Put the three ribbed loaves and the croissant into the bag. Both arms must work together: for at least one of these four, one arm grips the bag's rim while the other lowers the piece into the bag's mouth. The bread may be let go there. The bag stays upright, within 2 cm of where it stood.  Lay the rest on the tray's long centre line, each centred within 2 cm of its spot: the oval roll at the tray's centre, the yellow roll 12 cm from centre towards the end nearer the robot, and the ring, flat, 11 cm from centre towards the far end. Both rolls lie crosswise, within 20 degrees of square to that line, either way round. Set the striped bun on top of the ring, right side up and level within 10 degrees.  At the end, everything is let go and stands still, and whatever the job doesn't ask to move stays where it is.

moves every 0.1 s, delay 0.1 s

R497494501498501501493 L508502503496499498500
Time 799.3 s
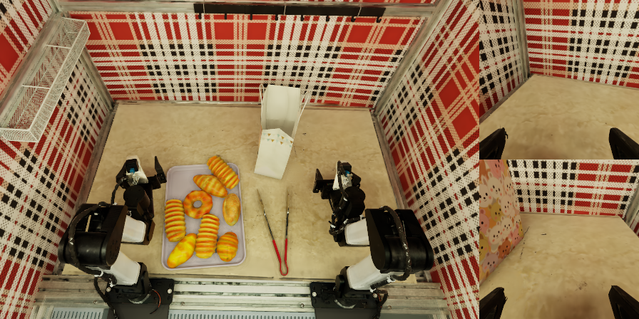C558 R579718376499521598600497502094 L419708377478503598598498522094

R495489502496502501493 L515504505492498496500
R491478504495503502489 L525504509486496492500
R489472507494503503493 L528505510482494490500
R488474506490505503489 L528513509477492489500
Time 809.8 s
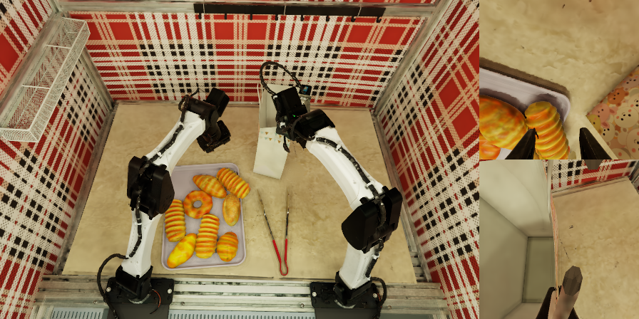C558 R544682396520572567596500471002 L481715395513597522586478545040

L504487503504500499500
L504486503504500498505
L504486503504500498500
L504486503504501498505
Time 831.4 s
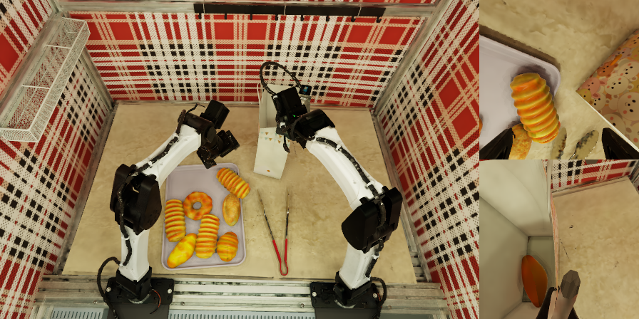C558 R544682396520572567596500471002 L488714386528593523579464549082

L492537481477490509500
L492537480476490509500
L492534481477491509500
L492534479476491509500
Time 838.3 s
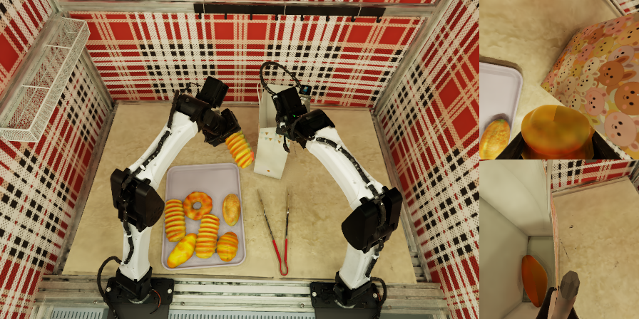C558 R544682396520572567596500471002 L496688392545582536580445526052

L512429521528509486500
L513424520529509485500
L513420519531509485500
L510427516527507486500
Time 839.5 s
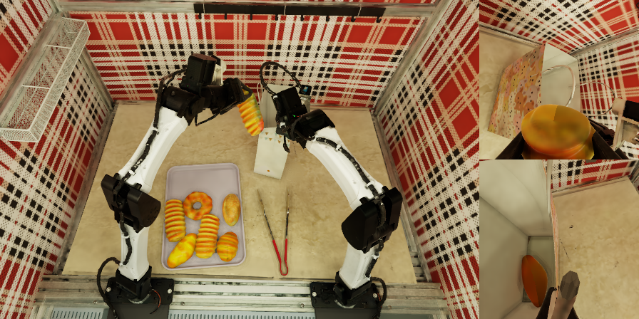C558 R544682396520572567596500471002 L505657403571547553564425481052

L518427521538511486500
L521441522537513487500
L523451522537514489500
L525459520538514490500
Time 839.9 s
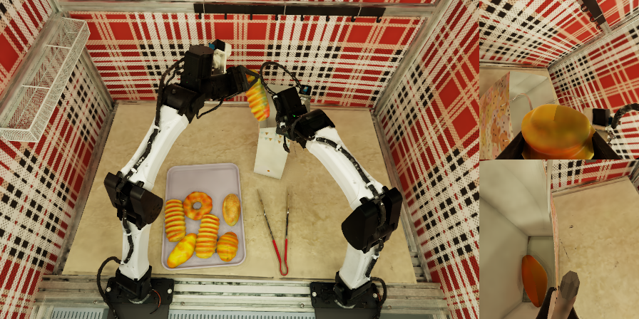C558 R544682396520572567596500471002 L511648409580527553553426458052

L525461518539515491500
L525466514540515492500
L527472513541515493500
L527479511541514496500
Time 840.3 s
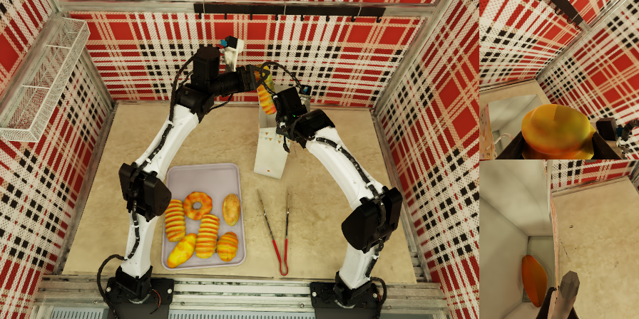C558 R544682396520572567596500471002 L519651417587513547543436437052

L528482508542514497500
L525486505542511500500
L524490502542509503500
L520491498539505506500
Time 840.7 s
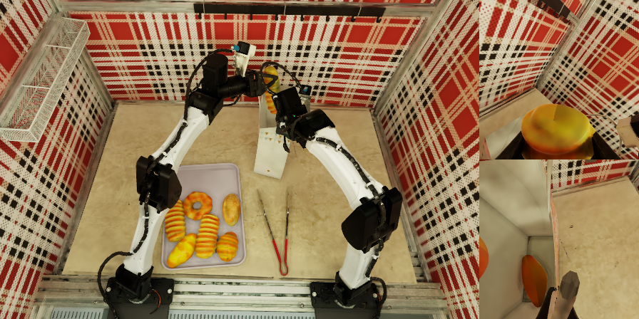C558 R544682396520572567596500471002 L527660422592507539538455419052

L515490497535503507500
L508482496529501504500
L504486498524499503500
L502491500520498502500
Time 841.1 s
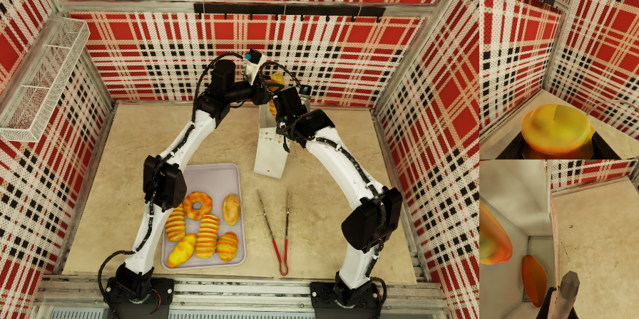C558 R544682396520572567596500471002 L531664421593508536537475411052

L501491499518498502500
L501479498519498500500
L500466497519498497500
L500467495516499496500
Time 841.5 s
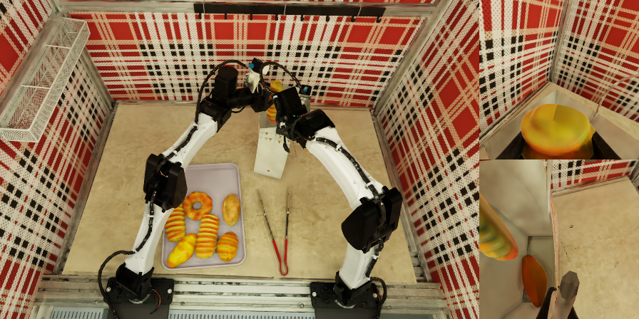C558 R544682396520572567596500471002 L531672423592512538539482410052

L500470494513499496500
L500473494512499496500
L500475494511499497500
L500478494510499497500
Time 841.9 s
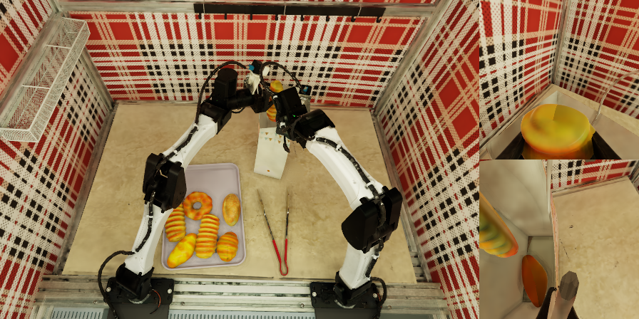C558 R544682396520572567596500471002 L531673423592510539540486409052

L501478494509499497500
L501478495508500497500
L501478495508500497526
L501478495508500498526
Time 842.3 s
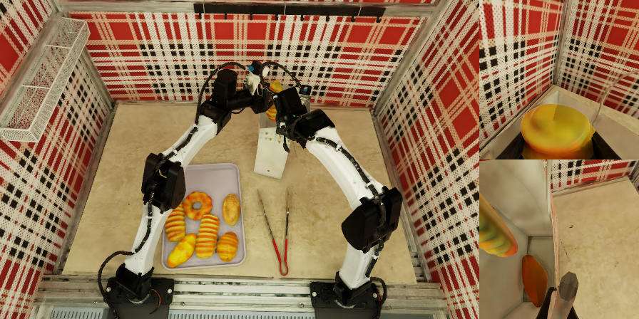C558 R544682396520572567596500471002 L531672423591510540541486410062

L501478495508500497516
L501478495508500497500
L501478495507500497500
L501479495507500498500
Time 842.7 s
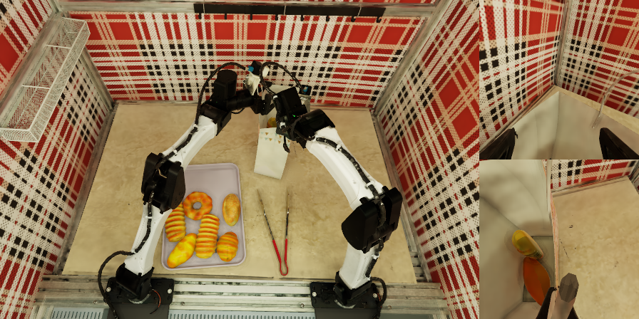C558 R544682396520572567596500471002 L531672423591509540541488410077

L501480496506500498500
L499481497505500498500
L497483500504499498500
L496488501503499498500
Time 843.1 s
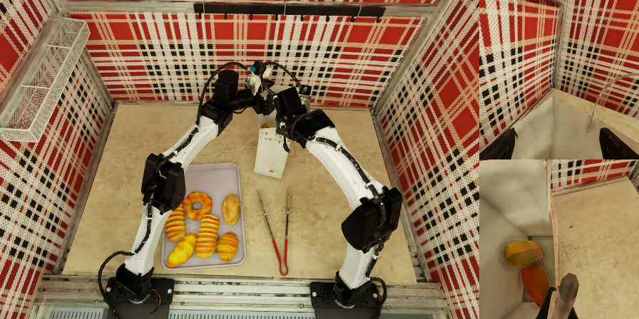C558 R544682396520572567596500471002 L532669421592507539540491409077

L497493502
L498498502
L499501501
L499502501
